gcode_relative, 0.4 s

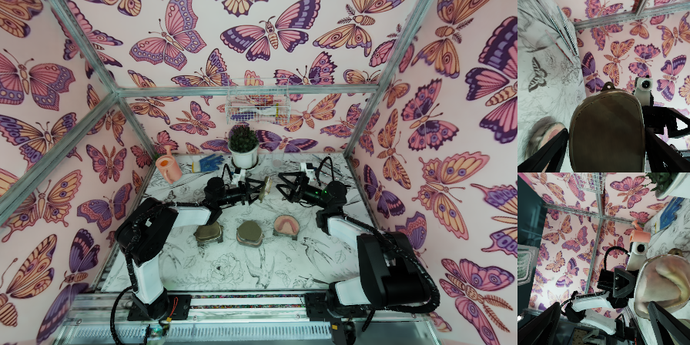R 348 -126 262, 43 90 10, 20 2 -98, 95. L 378 -55 177, 28 -96 -3, -13 -7 99, 84. Camera -49 -48 798, 64 0 -77, -1 -100 -1

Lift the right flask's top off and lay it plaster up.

T1 G91 G1 X-19.0 Y22.7 Z-19.7 A-1.9 B0.0 C-1.5 S95.4
T2 G91 G1 X2.8 Y1.9 Z-0.6 A-1.0 B1.6 C1.7 S59.7
